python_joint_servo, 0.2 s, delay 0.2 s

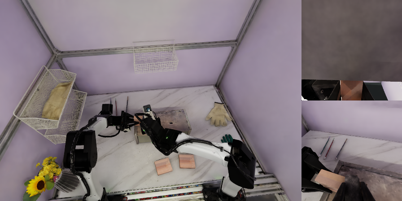R joints 55 101 77 -6 36 19, 360 59 228, 88 25 -42, 27 -96 0, 22. L joints -4 113 72 -22 87 -117, 374 114 179, -5 -100 -6, 100 -5 0, 21. Camera -50 55 882, 63 -4 -78, -8 -100 -2
right.servo_j([0.963, 1.771, 1.336, -0.096, 0.632, 0.337])
right.gripper.move(0.022)
left.servo_j([-0.066, 1.974, 1.260, -0.390, 1.510, -2.042])
left.gripper.move(0.021)

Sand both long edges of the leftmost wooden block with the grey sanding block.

right.servo_j([0.937, 1.732, 1.316, -0.135, 0.602, 0.319])
right.gripper.move(0.000)
left.servo_j([-0.064, 1.982, 1.263, -0.389, 1.512, -2.043])
left.gripper.move(0.000)
